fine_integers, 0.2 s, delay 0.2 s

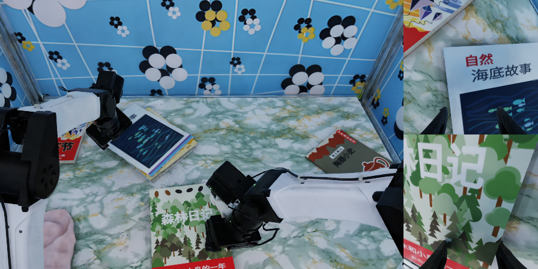R 198 -37 30, 1 32 -95, 26 -92 -31, 57. L 516 261 57, 44 14 -89, 71 -67 24, 61. Camera -101 12 716, 68 -1 -73, -1 -100 0
19777,-3657,2987,-27941,-3668,-815,5675,51639,26137,5666,27233,12607,7236,6055

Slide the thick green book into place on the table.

19201,-1255,3382,-27681,-2874,-1414,5591,51622,26141,5661,27252,12613,7212,6058
